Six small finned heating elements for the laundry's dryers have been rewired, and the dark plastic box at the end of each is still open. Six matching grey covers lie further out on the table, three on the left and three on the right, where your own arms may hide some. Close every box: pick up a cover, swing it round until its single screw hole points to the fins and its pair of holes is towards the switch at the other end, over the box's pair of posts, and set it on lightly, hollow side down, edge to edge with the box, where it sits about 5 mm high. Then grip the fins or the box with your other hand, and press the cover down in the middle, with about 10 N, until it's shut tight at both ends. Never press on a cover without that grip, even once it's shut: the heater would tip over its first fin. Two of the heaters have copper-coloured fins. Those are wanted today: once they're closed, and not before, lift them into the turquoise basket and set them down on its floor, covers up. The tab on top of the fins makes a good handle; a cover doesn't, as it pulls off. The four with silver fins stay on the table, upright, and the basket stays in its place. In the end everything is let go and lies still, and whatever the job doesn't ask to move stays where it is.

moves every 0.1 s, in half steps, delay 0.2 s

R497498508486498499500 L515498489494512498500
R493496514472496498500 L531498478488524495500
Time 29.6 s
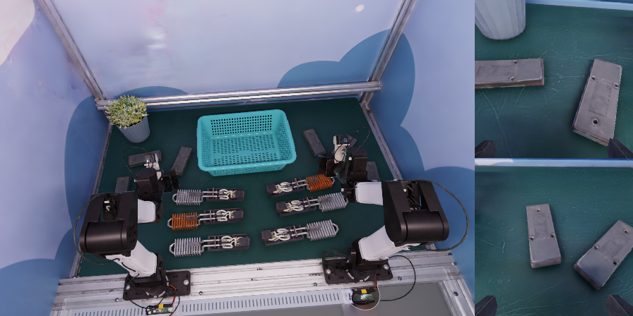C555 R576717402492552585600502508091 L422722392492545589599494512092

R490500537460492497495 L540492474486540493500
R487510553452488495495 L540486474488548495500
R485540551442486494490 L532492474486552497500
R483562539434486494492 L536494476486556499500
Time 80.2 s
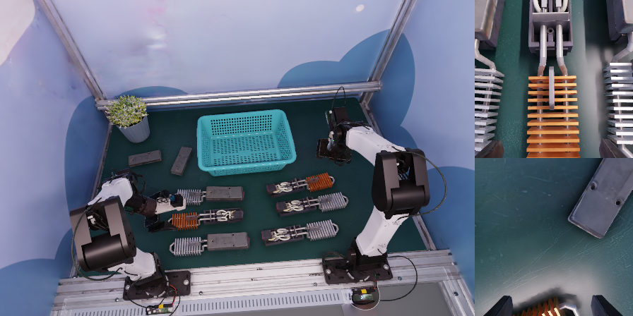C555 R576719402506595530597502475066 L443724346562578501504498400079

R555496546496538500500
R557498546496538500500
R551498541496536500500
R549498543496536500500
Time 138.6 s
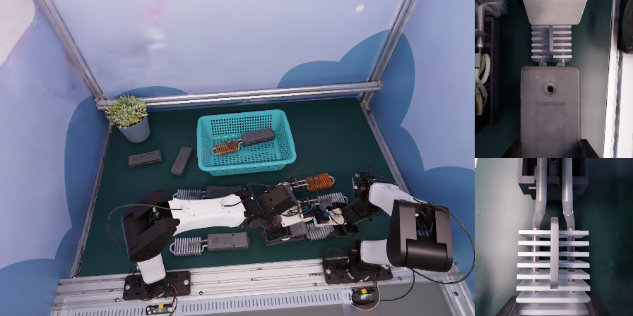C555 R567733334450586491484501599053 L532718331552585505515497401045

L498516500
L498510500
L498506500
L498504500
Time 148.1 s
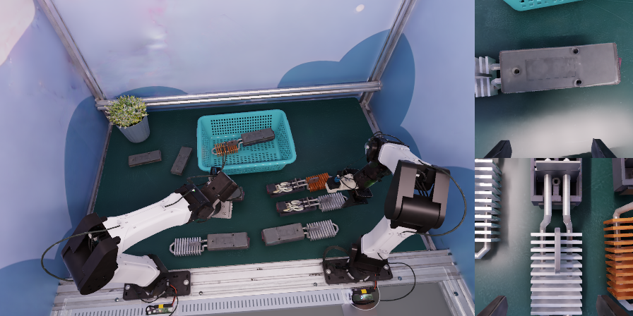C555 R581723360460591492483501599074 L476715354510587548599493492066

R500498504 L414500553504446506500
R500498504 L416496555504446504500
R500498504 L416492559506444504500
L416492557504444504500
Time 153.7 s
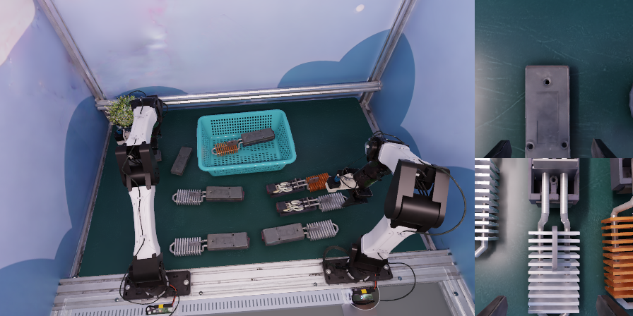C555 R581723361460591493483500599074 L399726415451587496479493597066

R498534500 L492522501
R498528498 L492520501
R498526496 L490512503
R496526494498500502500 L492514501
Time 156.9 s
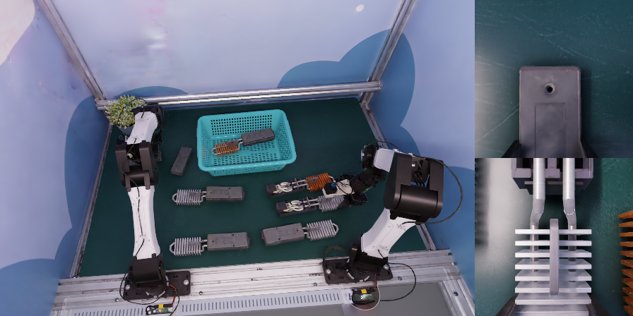C555 R581733361459591492483501599053 L398734414451587494479495598045

R500498500500500500484 L500500500500500500487
L510474497502508500490
L518448495504518502490
L537430490506532502490
L551420493508542503490
L552442501506538502490
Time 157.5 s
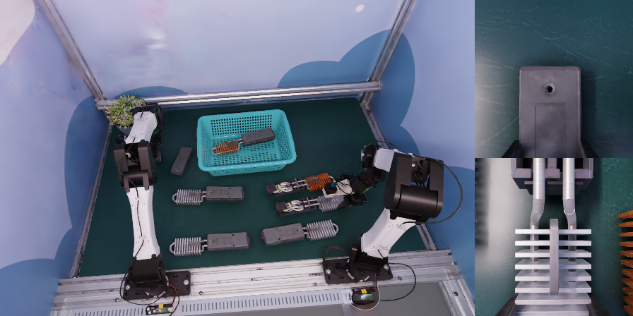C555 R581733361459591492483501599053 L398731412451587495482495598045

L560458502504540502490
L563470494498542502490
L551482487494536502490
L559468492498540502490
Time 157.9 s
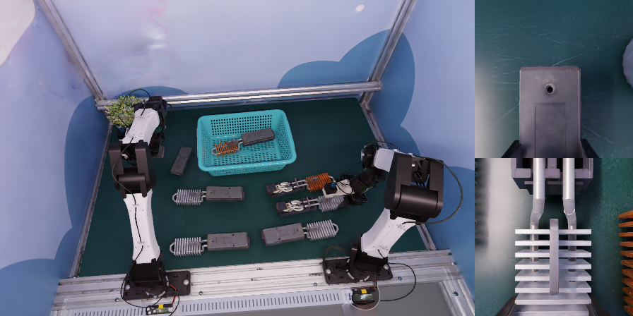C555 R581733361459591492483501599053 L406719410451587508500491600045

L565462490500544500490
L557472488500538500490
L565466490500540500490
L569466490500542498490
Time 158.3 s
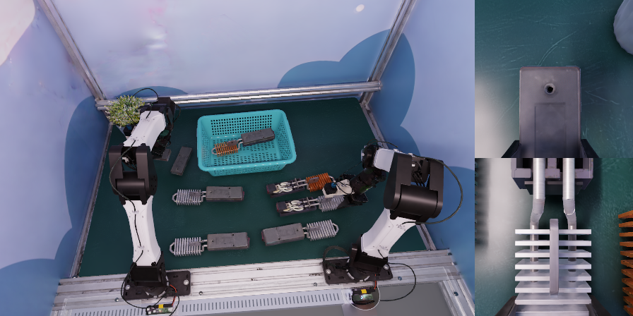C555 R581733361459591492483501599053 L414714406452586515520494598045

L561478490498538498490
L569474488498540498490
L573470487498544498490
L563478488498538496490
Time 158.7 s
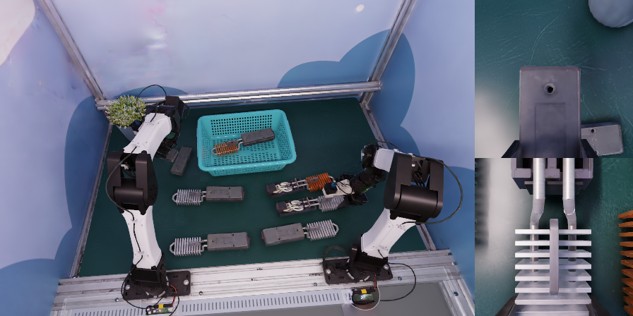C555 R581733361459591492483501599053 L423707403455586524538494592045

L571476486498540496490
L573474485498544496490
L565482488496538498490
L575480485498542496490
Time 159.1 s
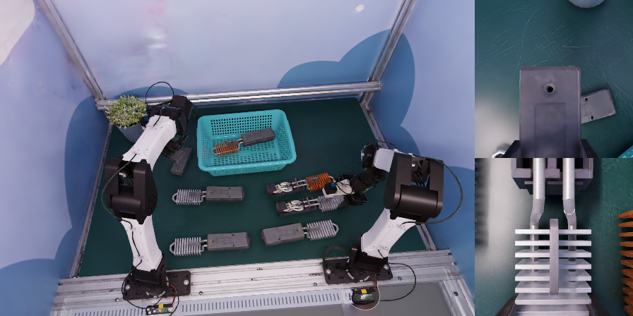C555 R581733361459591492483501599053 L431701400459586532554495584045

L579480483498544496490
L567488484496538498490
L575484483498540496490
L579486481498542498490
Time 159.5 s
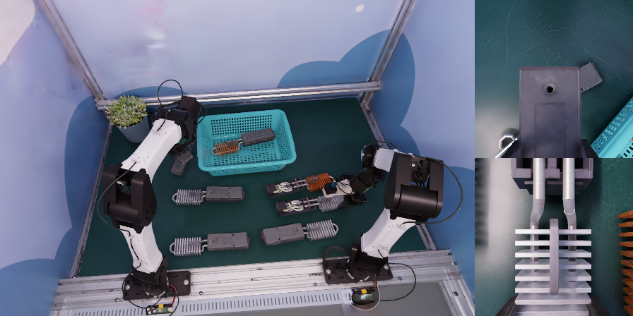C555 R581733361459591492483501599053 L441696396466586539570495571045

L571492482496536498490
L579490479498540496490
L582490477496544496490
L569494480496538496490
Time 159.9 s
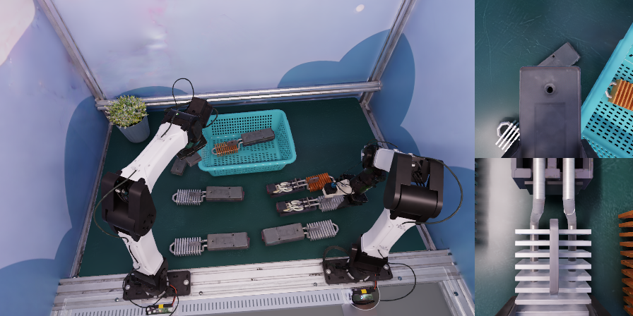C555 R581733361459591492483501599053 L451692393474586545582495557045

L579492479498542496490
L584496475498544498490
L576500479498538498490
L584498477498540496490
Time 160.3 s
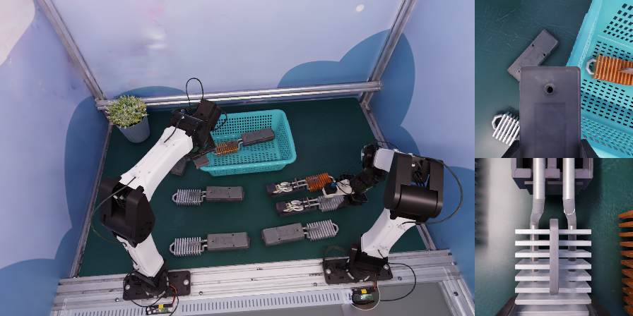C555 R581733361459591492483501599053 L461689390483586548591495541045

L586496477498542496490
L573498483498536496490
L583494479500542494490
L590492478500544494490
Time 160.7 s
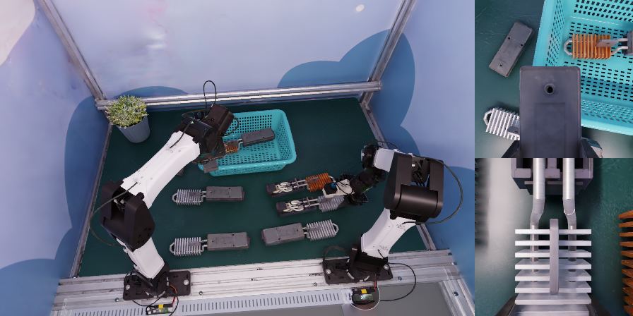C555 R581733360459591492483501599053 L471688385491586550597497523045

L581490483503538492490
L591492482503542492490
L595490482503544490490
L587490487505538490490
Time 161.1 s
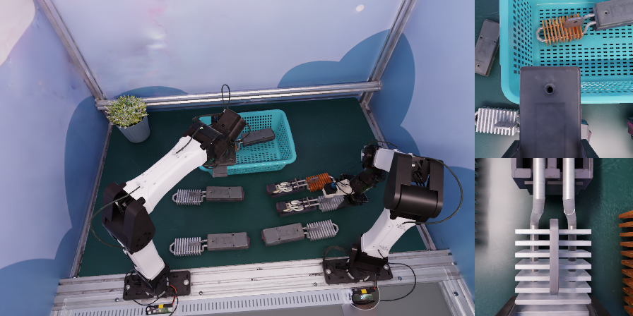C555 R581733360459591492483501599053 L481688380500587549600498504045

L597490486505542490490
L603492487505544490490
L593494490503538490490
L601504486503542490490
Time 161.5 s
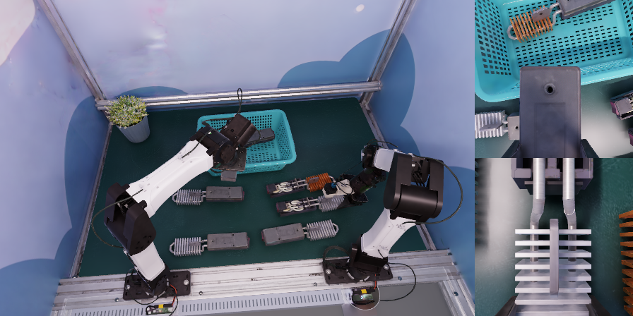C555 R581733360459591492483501599053 L490687376509587548599498486045

L605516487501544492490
L597520490500540494490
L605524487498542494490
L609524485501546492490
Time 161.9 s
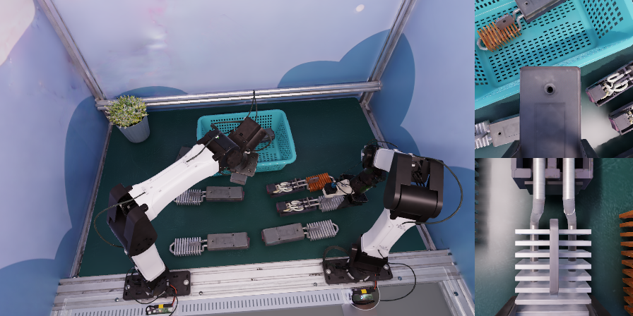C555 R581733360459591492483501599053 L501686372520586547594496467045

L599520488501540492490
L603524485501544492490
L609526483499546492490
L599522486499540492490
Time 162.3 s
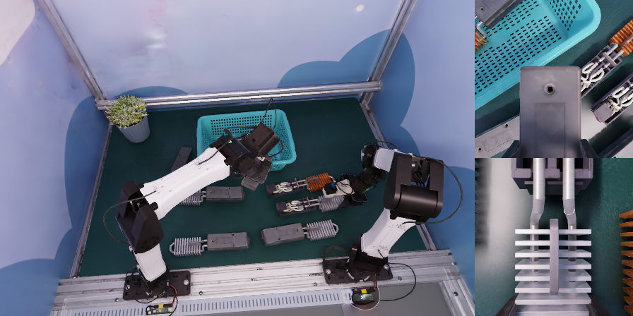C555 R581733360459591492483501599053 L511689369527587542587497450045

L605526481499544492490
L610526477501548490490
L599524480501542490490
L604532479501544490490
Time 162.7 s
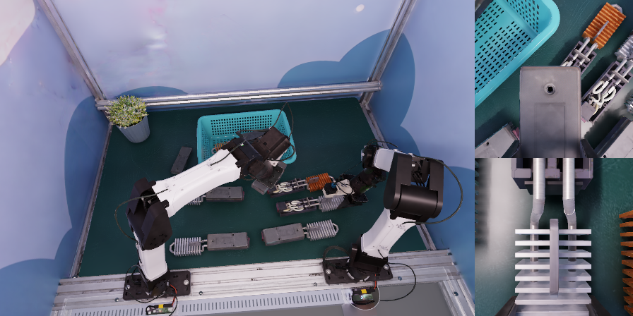C555 R581733360459591492483501599053 L521691366534587536576497435045

L608536479501546490490
L599532484501542490490
L599546480501546488490
L598556478501550488490
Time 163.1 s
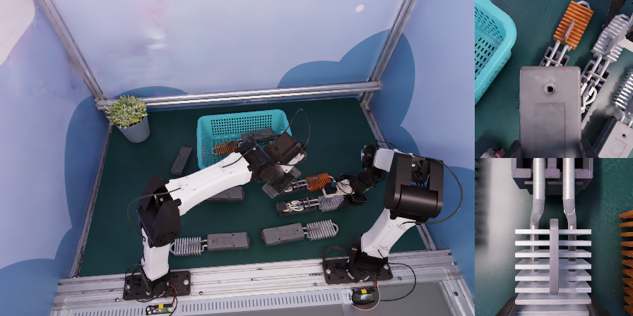C555 R581733360459591492483501599053 L531695363540587529563497422045

L587550482499542488490
L573564481499542492490
L559568482498540494490
L551570483498540494490
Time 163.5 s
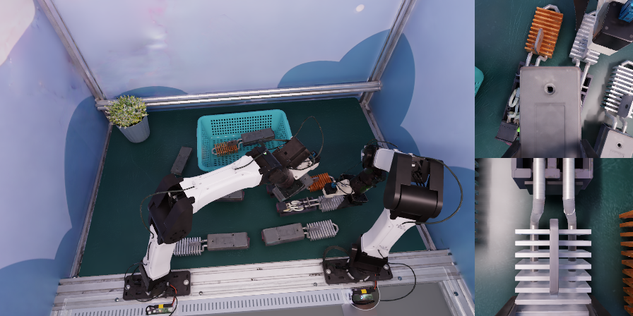C555 R581733360459591492483501599053 L539700361545586523549497413045

L545566483498534494490
L539564486496530496490
L533558488496526496490
L531552490496522494490
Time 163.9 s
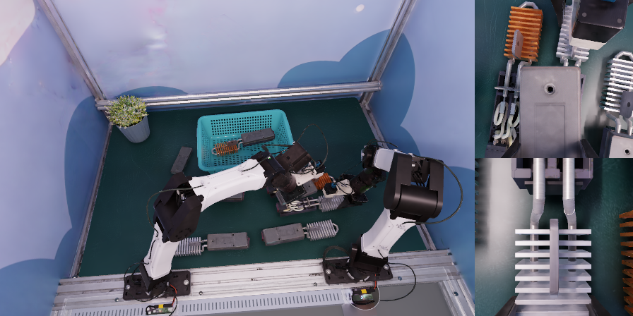C555 R581733360459591492483501599053 L542707359548586516535498406045

L529552488496520496490
L527550490494518496490
L527548492494518496490
L525550492494516496490
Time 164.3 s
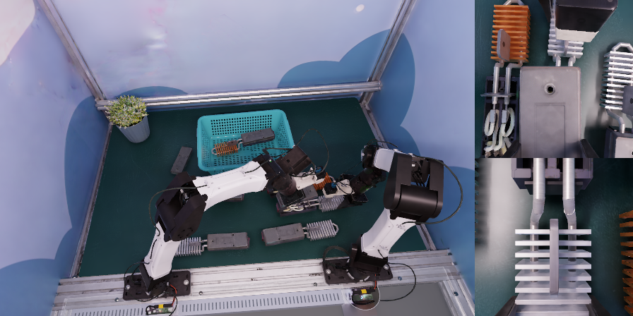C555 R581733360459591492483501599053 L543711358548587512526499404045

L520550493494516496490
L520546495494512496490
L520538495494510496490
L522534497494506496490
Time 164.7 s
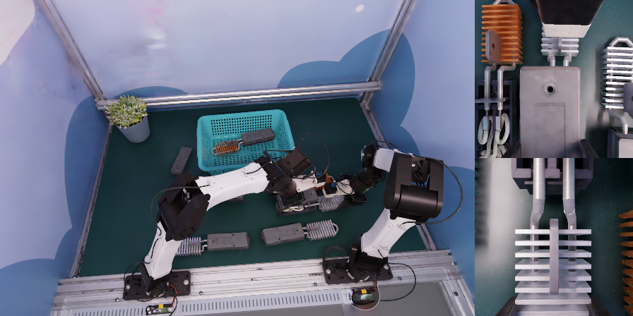C555 R581733360459591492483501599053 L544714357548587510521499402045

L520532497492506496490
L520532497492506496490
L520532497492506496490
L518526497494504496490
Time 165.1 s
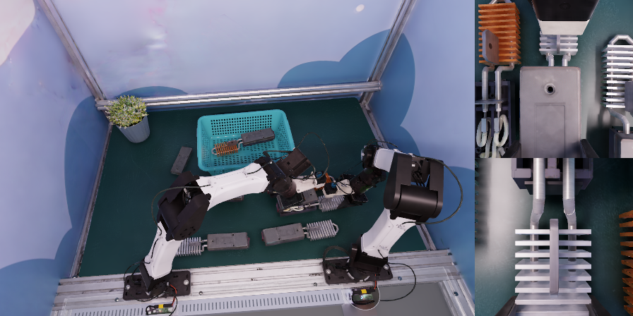C555 R581733360459591492483501599053 L544715357549587509519499402045

L514512499496502496490
L510498501
L506494500
L502496500
